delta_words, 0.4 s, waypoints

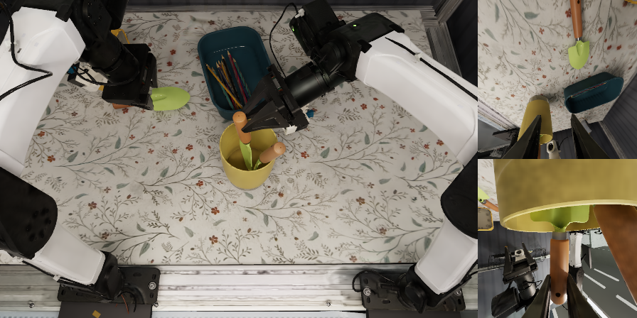R 11 501 268, -84 40 -37, 36 -10 -93, 23. L -174 533 343, 21 97 11, 12 -14 98, 44. Camera 726, -1 93 37, 100 1 0

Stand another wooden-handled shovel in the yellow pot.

R left 2 down 19 away 3 tipnear 3 tipleft 1 close 10 L open 1
